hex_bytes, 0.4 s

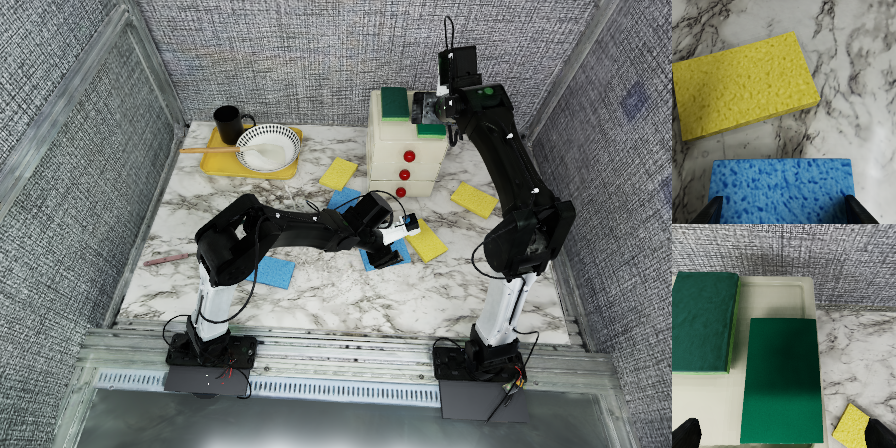R 237 591 692, 3 68 74, 100 -1 -3, 91. L 151 842 459, 67 73 15, 22 0 -98, 62. Camera 900, 0 84 54, 100 0 0

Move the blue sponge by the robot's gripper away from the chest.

8047FF80080180480100E7B1935766A697D1538C5F
